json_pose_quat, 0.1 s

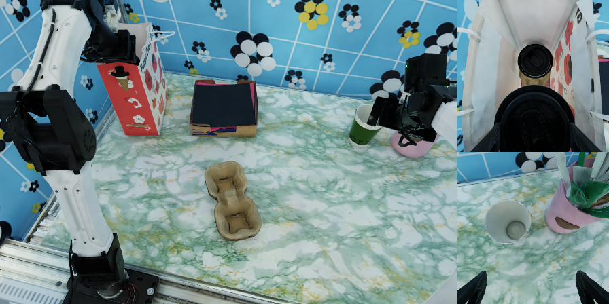R 471 -276 184, 59 -14 -80, -20 -98 2, 94. L 471 434 260, 53 13 -84, 24 -97 0, 68. Camera -107 7 728, 59 14 -80, 23 -97 -1
{"right": {"position": [0.471, -0.276, 0.184], "rotation": [0.041, 0.944, -0.092, 0.315], "gripper": 0.094}, "left": {"position": [0.471, 0.434, 0.260], "rotation": [0.036, -0.952, -0.118, -0.282], "gripper": 0.068}}

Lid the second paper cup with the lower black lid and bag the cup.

{"right": {"rotation": [0.041, 0.944, -0.091, 0.316]}, "left": {"position": [0.471, 0.433, 0.259], "rotation": [0.033, -0.953, -0.116, -0.279], "gripper": 0.067}}
